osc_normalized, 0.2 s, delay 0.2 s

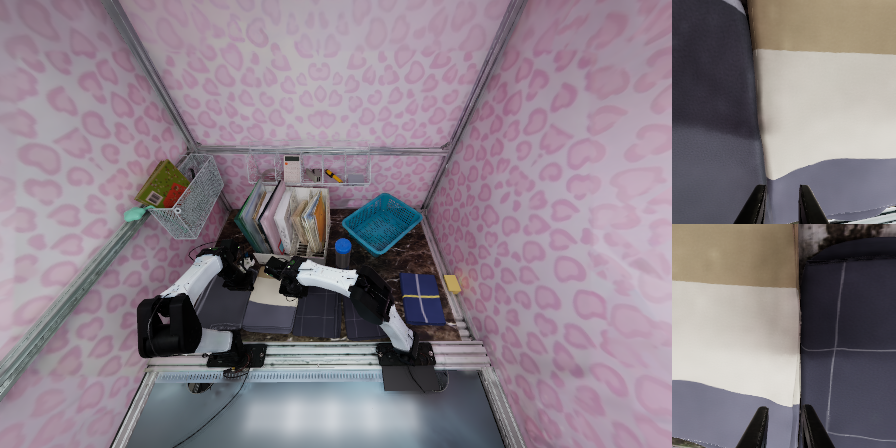R 203 110 79, 12 16 -98, -7 -98 -17, 23. L 220 297 80, -2 -16 -99, -7 -98 16, 22. Camera -120 -58 884, 64 0 -76, -1 -100 -1

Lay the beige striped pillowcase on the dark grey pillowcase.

[0.000, -0.002, 0.000, 0.000, 0.000, 0.000, 0.53, 0.000, 0.000, 0.000, 0.000, 0.000, 0.000, 0.52]
